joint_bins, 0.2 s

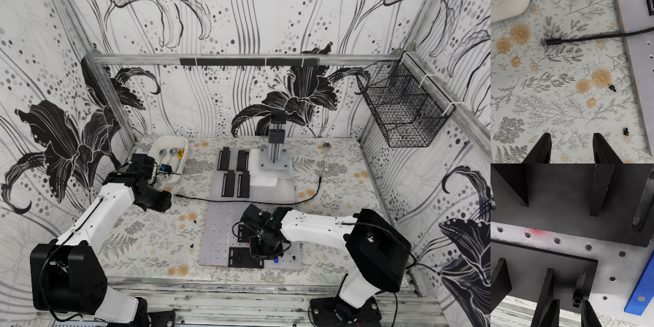R joints 50 92 53 -43 -8 52, 167 -69 42, -1 19 -98, -3 -98 -19, 17. L joints -8 88 70 -54 6 14, 334 249 146, 32 -12 -94, -37 -93 -1, 38. Camera -128 -11 869, 65 -3 -76, -7 -100 -2

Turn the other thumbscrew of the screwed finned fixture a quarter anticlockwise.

128 127 127 129 128 129 5 128 128 128 128 128 128 107
